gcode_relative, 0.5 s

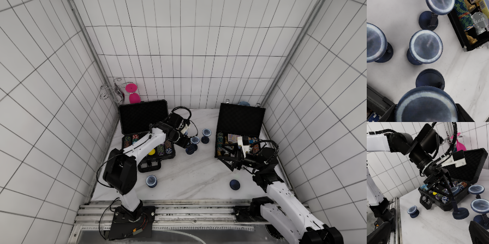R 218 -128 258, 36 93 -2, 87 -34 -35, 92. L 336 50 159, 23 -47 -85, -58 -77 26, 61. Camera -122 66 892, 64 -1 -77, -1 -100 0

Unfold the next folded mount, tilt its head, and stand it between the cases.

T1 G91 G1 X0.1 Y0.1 Z-0.4 A-0.1 B0.1 C0.0 S92.5
T2 G91 G1 X1.3 Y0.0 Z-18.0 A9.0 B-2.3 C-0.8 S19.8
